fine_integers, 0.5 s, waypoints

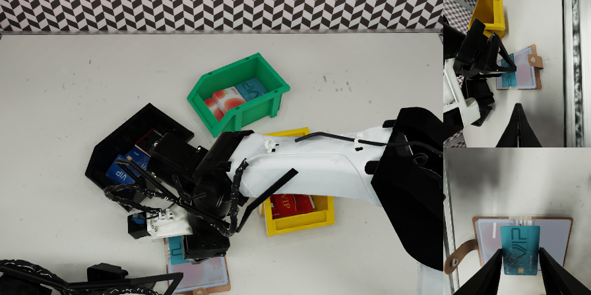R 166 45 33, -5 24 -97, 99 17 -1, 53. L 89 112 63, 58 -49 -65, -76 -4 -65, 0. Camera -122 -3 715, 58 0 -81, 0 -100 0
16647,4494,3290,-19022,-22472,-2237,5302,8908,11210,6340,-17840,20780,-12445,0

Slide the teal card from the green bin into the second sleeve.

16812,4513,2470,-19058,-22463,-2096,4942,8964,11301,6309,-17881,20802,-12282,0
